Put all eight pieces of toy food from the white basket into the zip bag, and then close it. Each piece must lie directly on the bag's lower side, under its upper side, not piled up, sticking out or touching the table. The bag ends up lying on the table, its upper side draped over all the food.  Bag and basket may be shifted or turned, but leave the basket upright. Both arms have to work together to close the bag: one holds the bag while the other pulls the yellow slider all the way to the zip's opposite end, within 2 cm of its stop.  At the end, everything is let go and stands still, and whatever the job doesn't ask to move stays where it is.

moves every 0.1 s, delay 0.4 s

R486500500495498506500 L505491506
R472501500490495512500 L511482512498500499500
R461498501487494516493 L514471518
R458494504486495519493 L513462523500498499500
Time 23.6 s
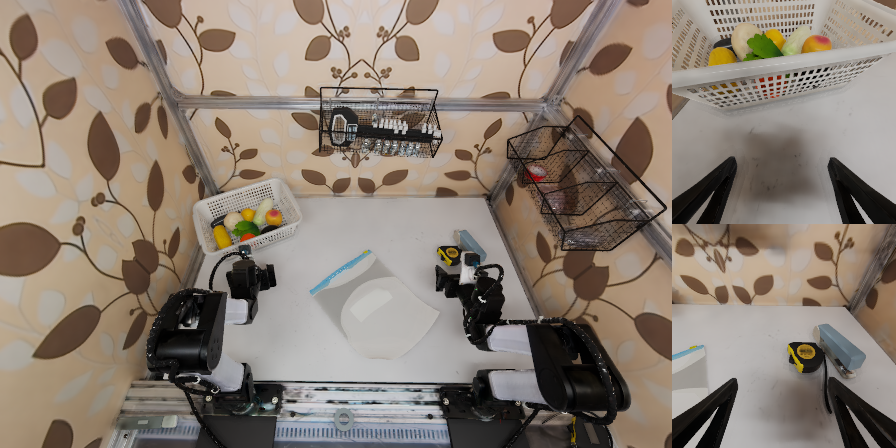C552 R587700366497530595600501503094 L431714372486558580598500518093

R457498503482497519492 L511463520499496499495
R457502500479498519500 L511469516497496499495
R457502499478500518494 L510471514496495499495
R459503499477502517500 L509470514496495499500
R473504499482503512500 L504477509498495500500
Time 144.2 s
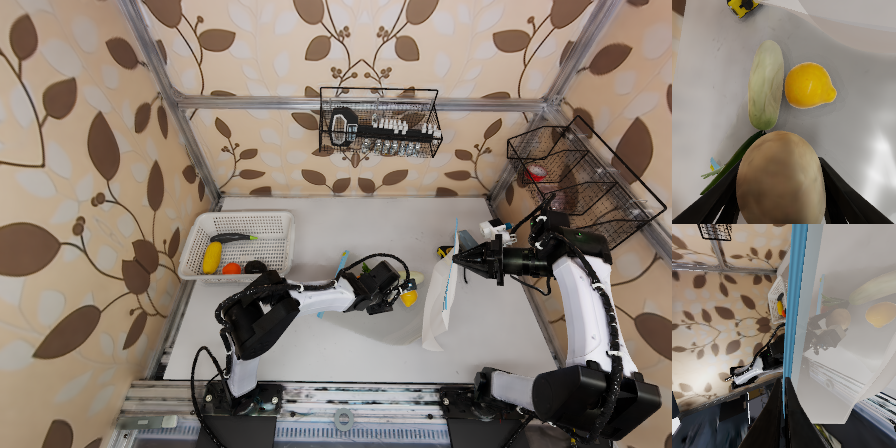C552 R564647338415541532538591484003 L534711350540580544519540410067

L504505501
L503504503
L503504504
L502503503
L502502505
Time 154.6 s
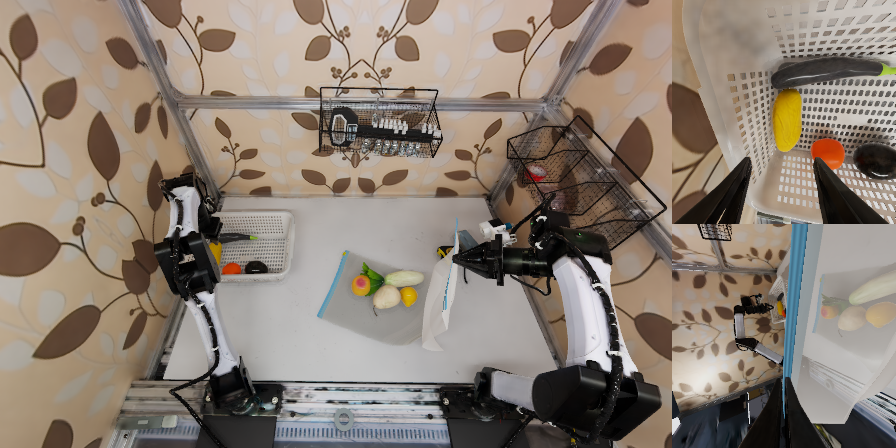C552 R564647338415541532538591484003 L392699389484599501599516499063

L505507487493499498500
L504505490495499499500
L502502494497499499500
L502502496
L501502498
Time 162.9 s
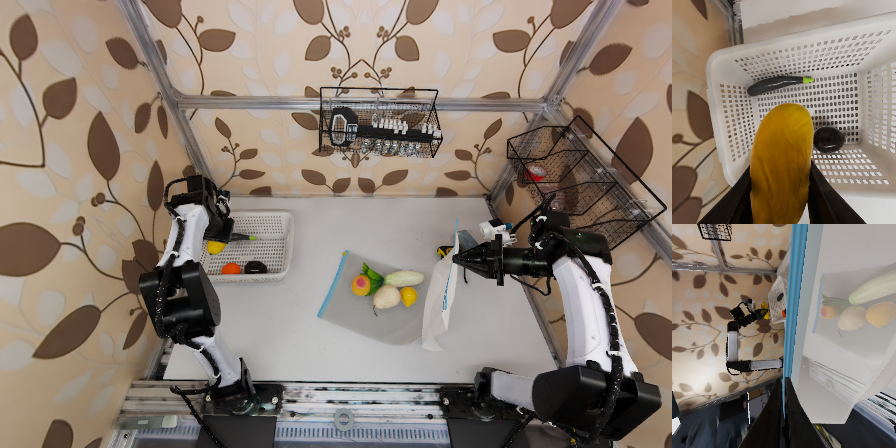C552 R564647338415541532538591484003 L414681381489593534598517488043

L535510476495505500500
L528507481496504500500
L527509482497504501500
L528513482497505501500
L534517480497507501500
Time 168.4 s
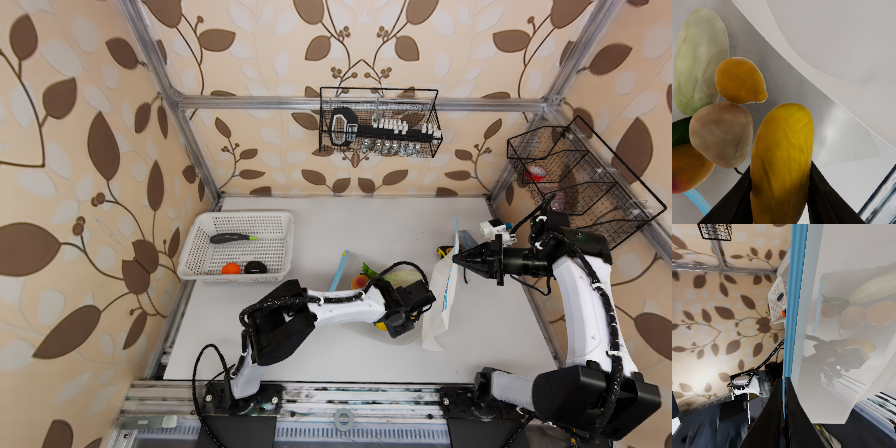C552 R564647338415541532538591484003 L541712328525594525539514409042

L493526506500498504500
L492523506500498504500
L492523505500498504500
L491522504500498505500
L491522503500498505500
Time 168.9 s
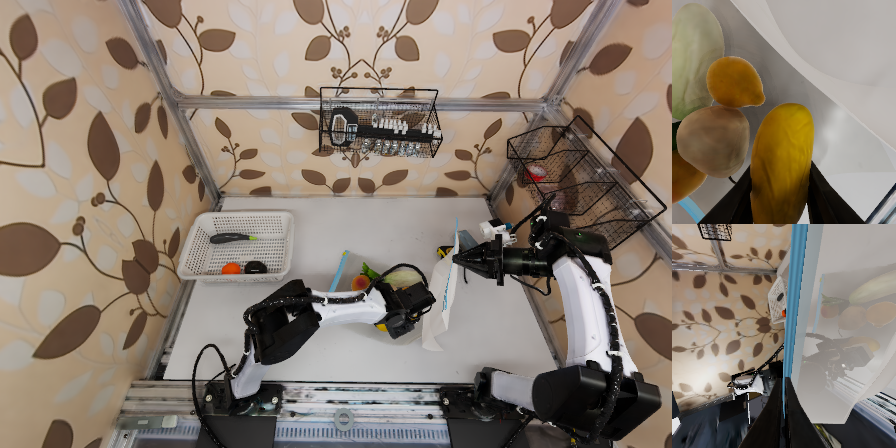C552 R564647338415541532538591484003 L542714329525593525539514409042

L491522503500498505500
L491522503500498505500
L491520502500498505500
L493512502500498503500
L498503502
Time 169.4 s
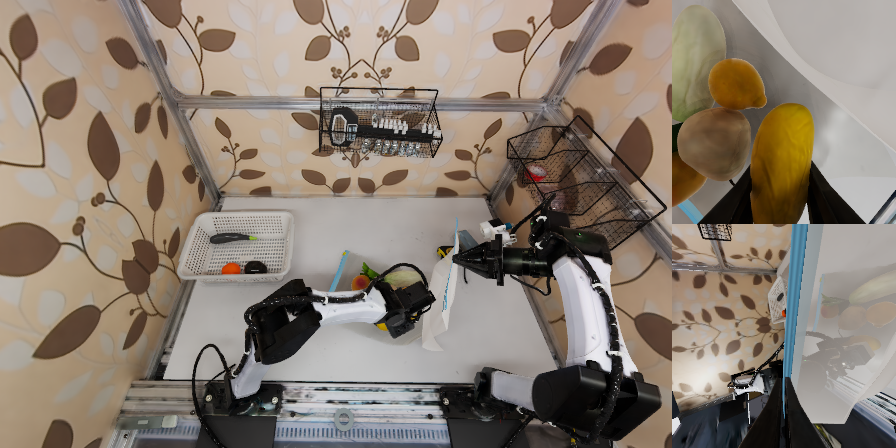C552 R564647338415541532538591484003 L542715329525593526540514409042

L501498502
L501498501
L501498500
hold
hold
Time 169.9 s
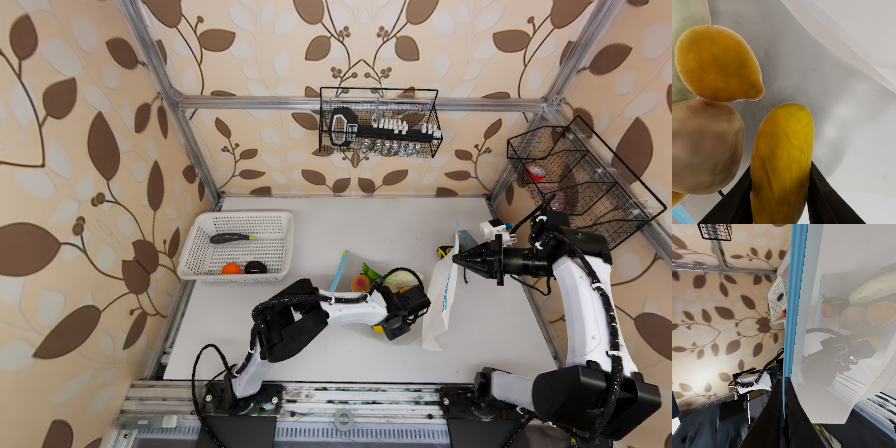C552 R564647338415541532538591484003 L540721330521594526540516410042

hold
hold
hold
hold
hold
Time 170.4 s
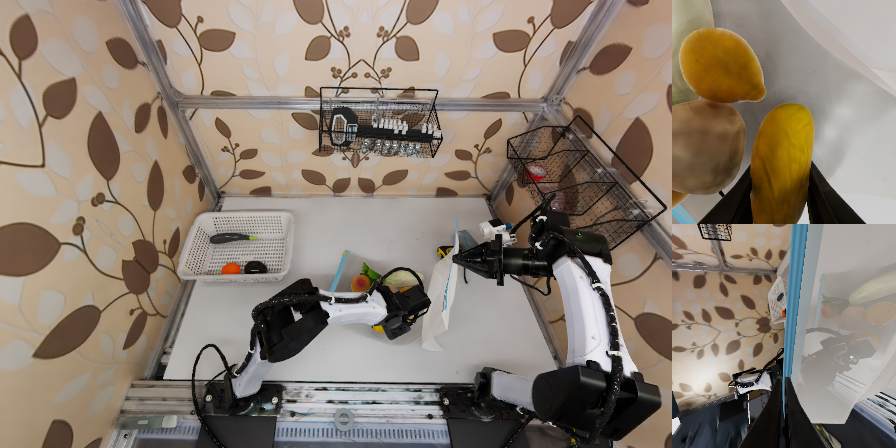C552 R564647338415541532538591484003 L540720330521594526541516410042

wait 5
L500499500500501500522
L500498500500501500522
L500499500500501500513
hold
hold
hold
L499487498
L499475495
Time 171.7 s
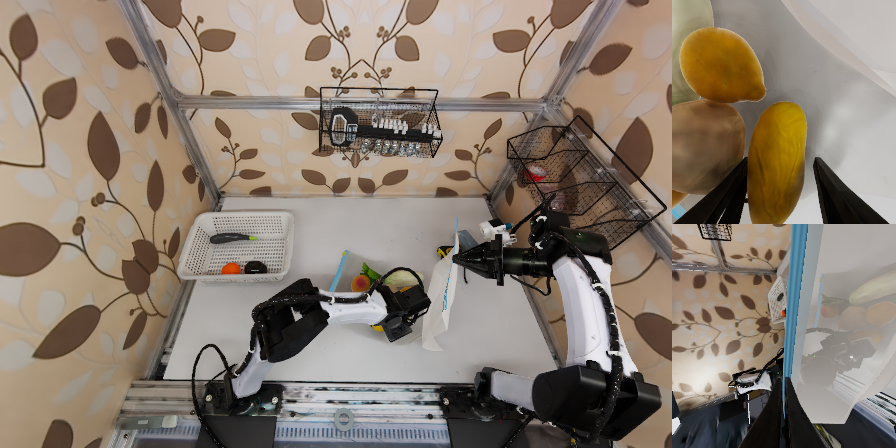C552 R564647338415541532538591484003 L540720330521594526541516410063

L497460493500502500500
L496448491501504499500
L484450497501506500500
L472461504501507501500
L463473507501507504500
L456485512500505505500
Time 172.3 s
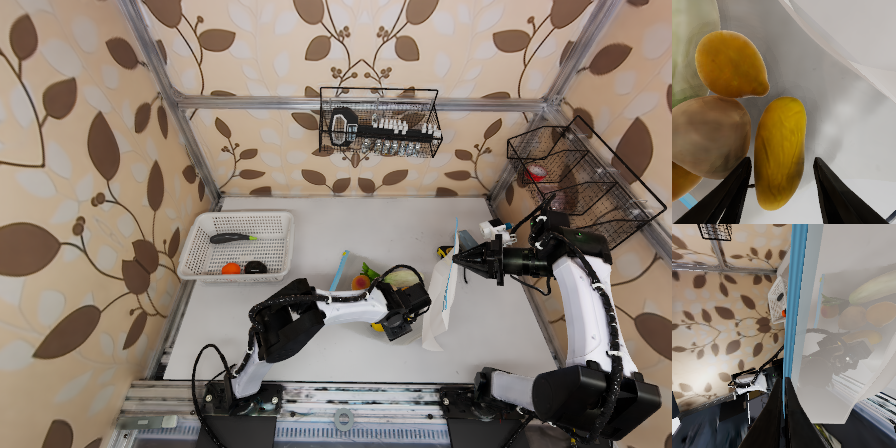C552 R564647338415541532538591484003 L539713330520595526540516410063

L454493512499504505500
L455496511499504505500
L468497506499504503500
L470495506499504502500
L468495508499503502500
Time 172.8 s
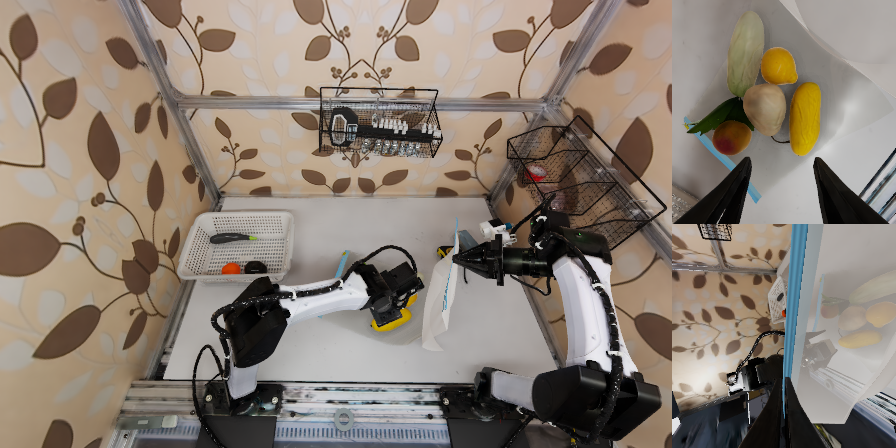C552 R564647338415541532538591484003 L527700335520594528536520409063

L460495512499502503500
L469496508
L470496506500502502496
L468497506500502502500
L461496509
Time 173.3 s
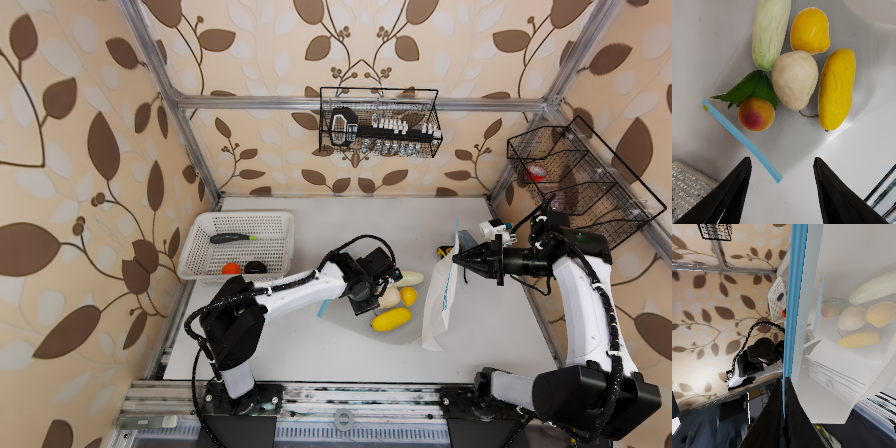C552 R564647338415541532538591484003 L513697342517594529535522409063

L469496508499501502500
L471496507499501502500
L471498507498501502500
L464496510498500502500
L470497507
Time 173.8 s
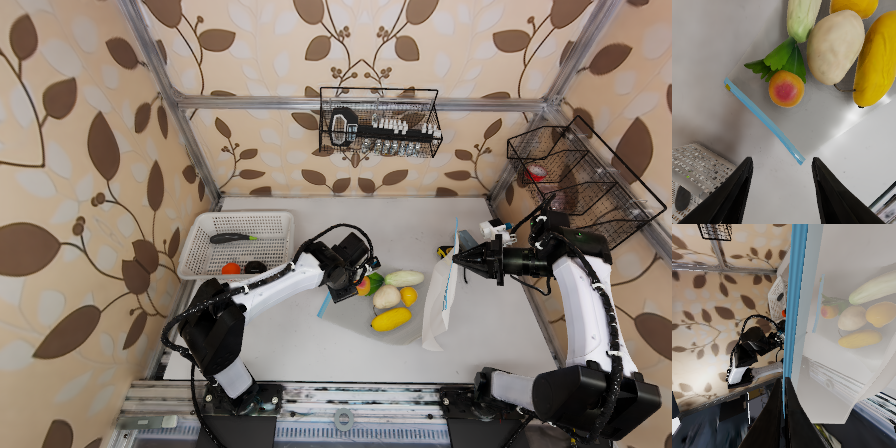C552 R564647338415541532538591484003 L499694350514594532538525411060

L472496505499501501500
L472496506499502501500
L466496509499500501500
L472497507
L474496506499501501500
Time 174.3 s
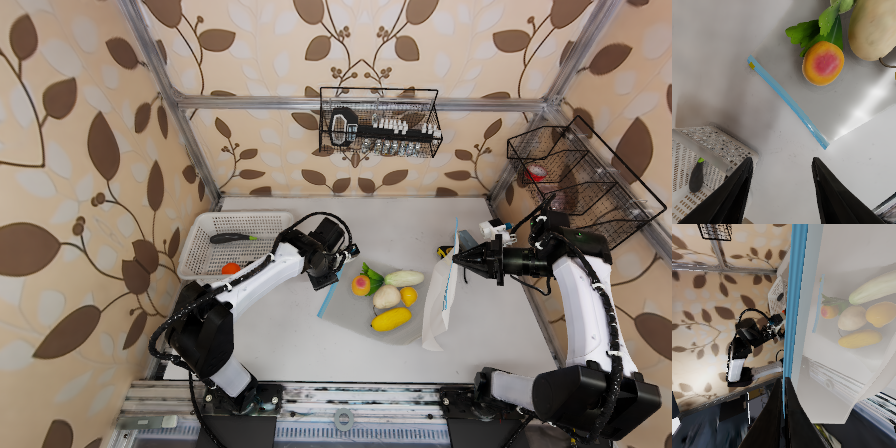C552 R564647338415541532538591484003 L487691356510594533540526412060

L474494508499501501500
L467491513499500501500
L475490511
L478490512501501499495
L476492512500501500495
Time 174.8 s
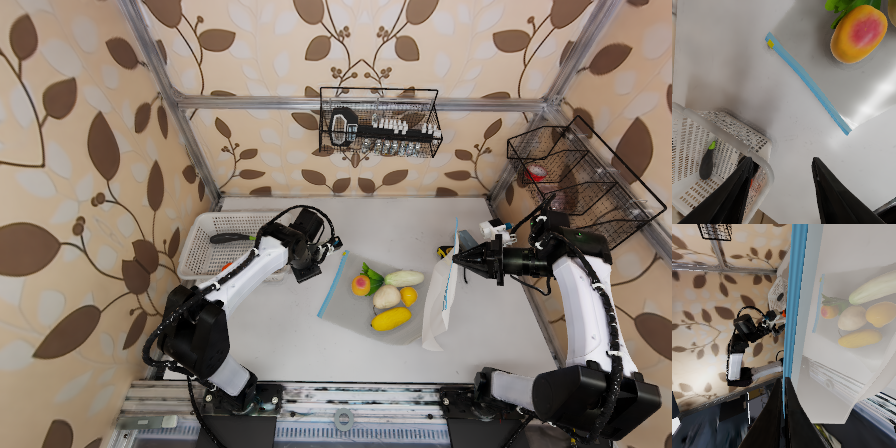C552 R564647338415541532538591484003 L474690361506595532542527413060

L469491516
L477492513500500500500
L479496513
L478499513498502500500
L470498517498501500500
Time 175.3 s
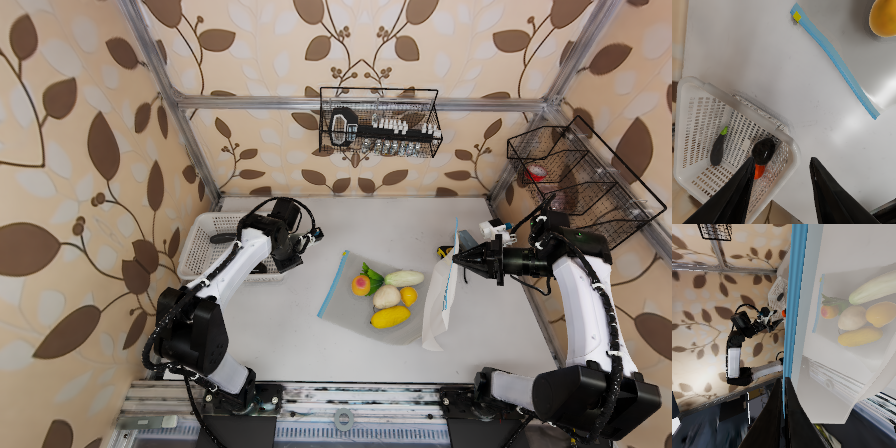C552 R564647338415541532538591484003 L460686368502594534545530416055

L477499514
L479498514498502500500
L478498515498503500500
L471497519498502500500
L477499514
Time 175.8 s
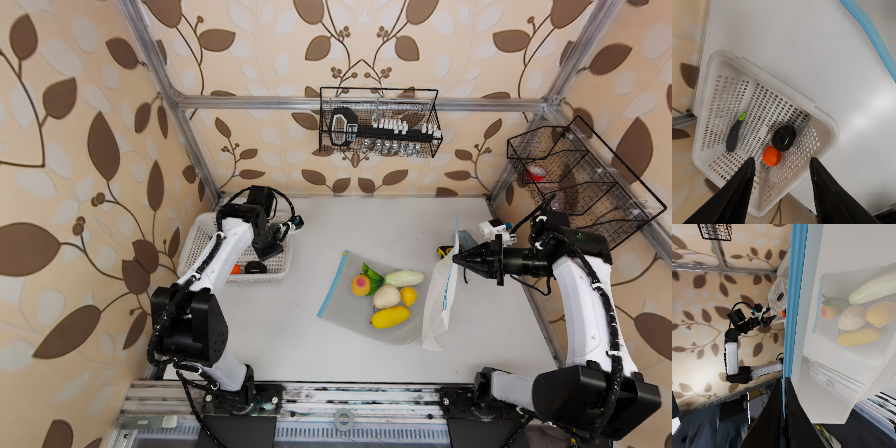C552 R564647338415541532538591484003 L446682374498593536548532418055

L478500513498503500495
L478499514498504500495
L470497519498503500500
L477500515498503499500
L478503514497504499500
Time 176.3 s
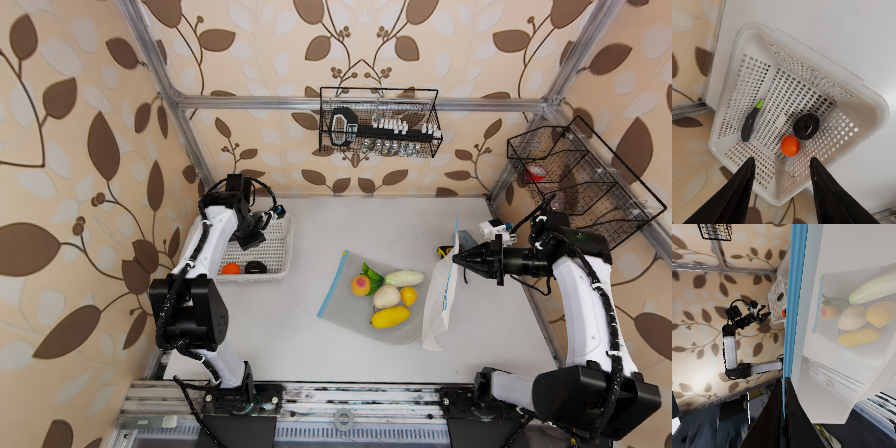C552 R564647338415541532538591484003 L435679380495593535548533419053

L478505515497506499500
L471503520497506500500
L479505515498505499500
L480512515497507499500
L481517516496510499500
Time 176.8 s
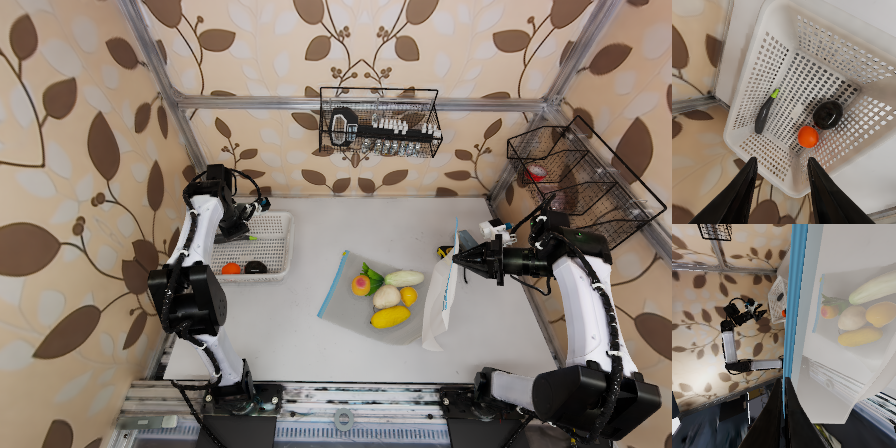C552 R564647338415541532538591484003 L423676387493593535546535418051

L475520523495511499500
L482519517496509499500
L487527515495511498500
L492533514494514498500
L490536519495515498500
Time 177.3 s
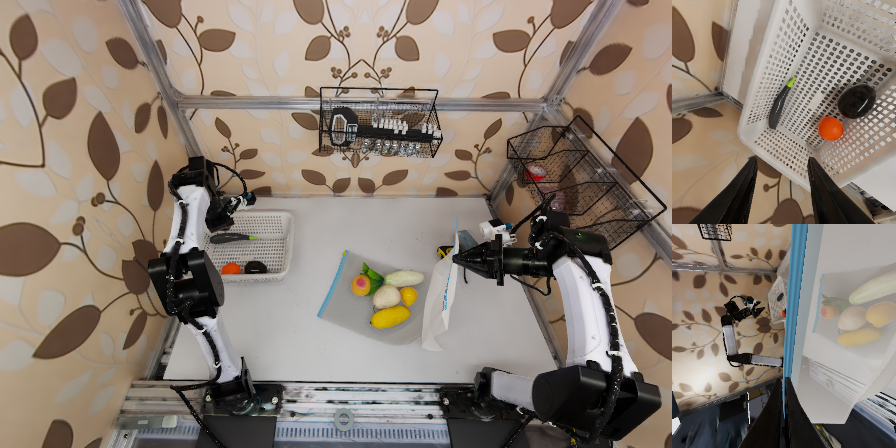C552 R564647338415541532538591484003 L410678395491594534540535415051

L492533515495512498500
L498532510495511497500
L502525509497510497500
L504524509498509496500
L504524508498508496500
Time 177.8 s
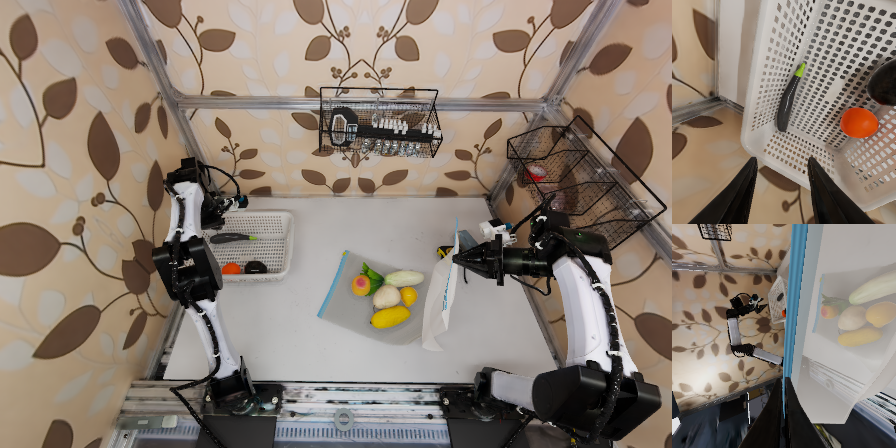C552 R564647338415541532538591484003 L402688401493596529529530409051

L503523509498506496500
L503519509499505497500
L503517509500505497500
L504516507500504497500
L503517508500504496500
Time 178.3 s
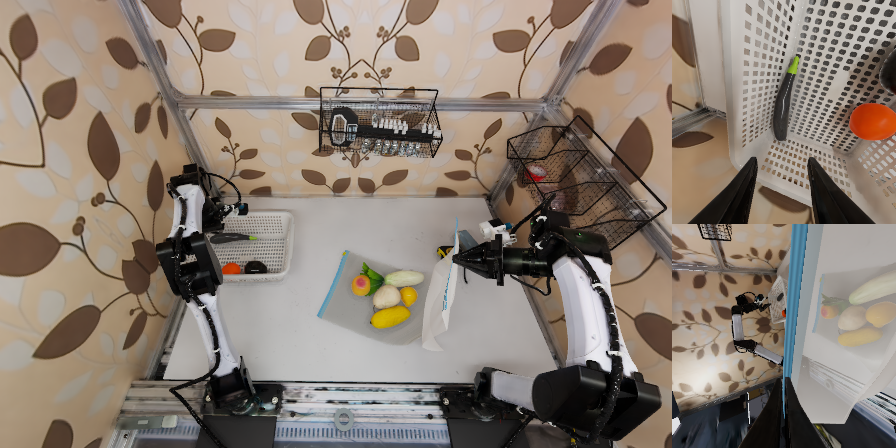C552 R564647338415541532538591484003 L401695402496597525521525405051

L503519507499504496500
L504518506499503496500
L504514505500502496500
L505509505501502496500
L505509505500502496500
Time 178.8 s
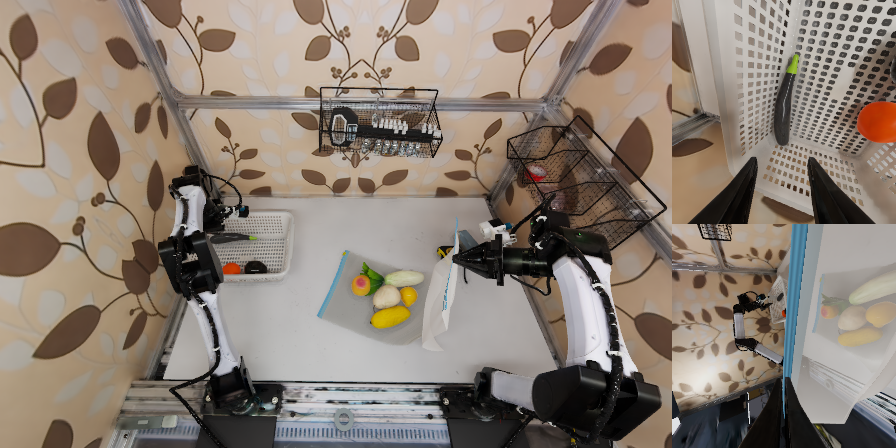C552 R564647338415541532538591484003 L401698404496597524517525405051

L505509504500501496500
L505509504500501496500
L504509502499501497500
L503507501
L502504501
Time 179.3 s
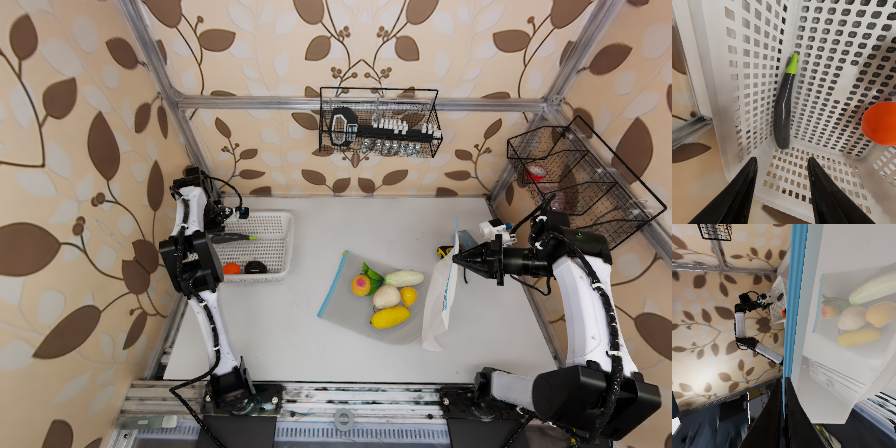C552 R564647338415541532538591484003 L401699405497597525515525404051

hold
hold
hold
hold
L496503502500501501495
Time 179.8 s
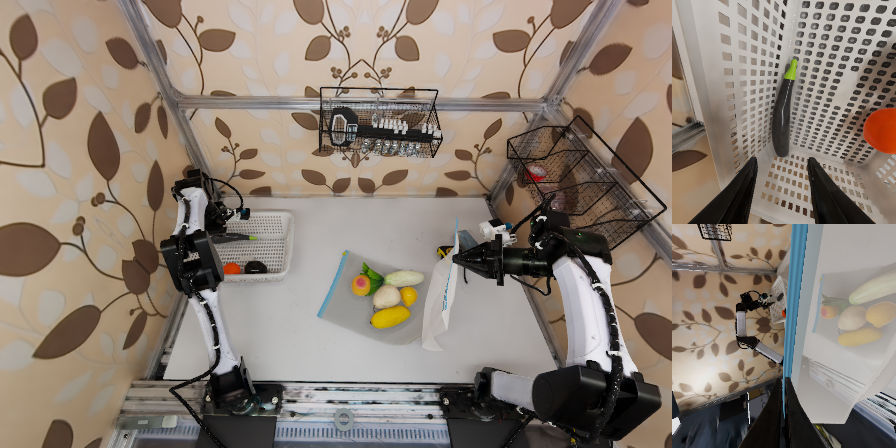C552 R564647338415541532538591484003 L402702405500597523515523404051

L491506504500503501495
L491515506500503501494
L493523506
L497529506
L500531506
L500529504
L501526503
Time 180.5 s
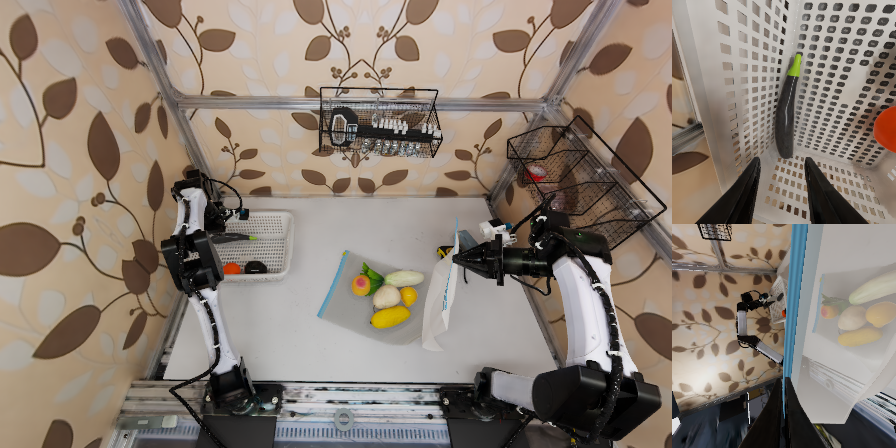C552 R564647338415541532538591484003 L400705407500597524513524404043

L502521503
L502518502
L502517501
L503515500
L503516500
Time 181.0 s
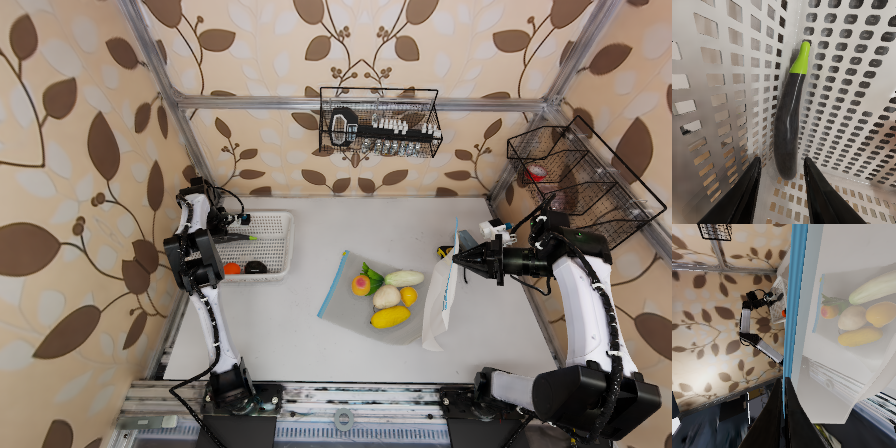C552 R564647338415541532538591484003 L399713409500597525513524404043

L503516500
L503517500
L503516500
L503514499
L504512499499500500495
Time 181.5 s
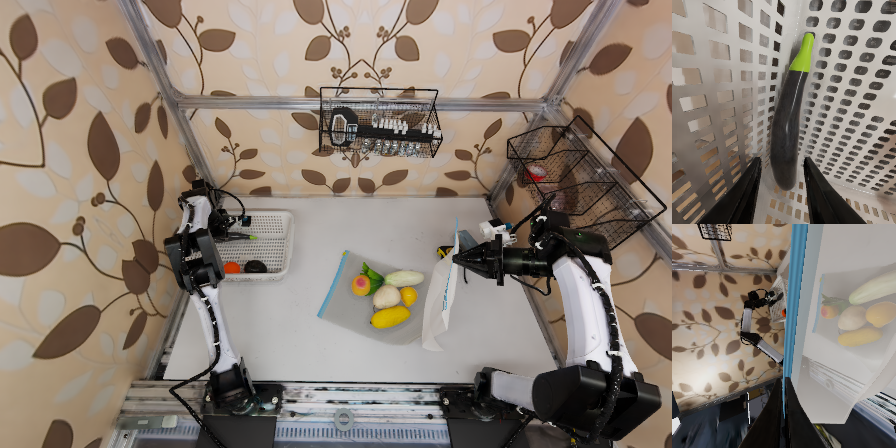C552 R564647338415541532538591484003 L399716410500597525513525404043

L504510498499500500495
L504509498499500500493
L504506497499500500493
L504505497498500500493
L503504496498500500493
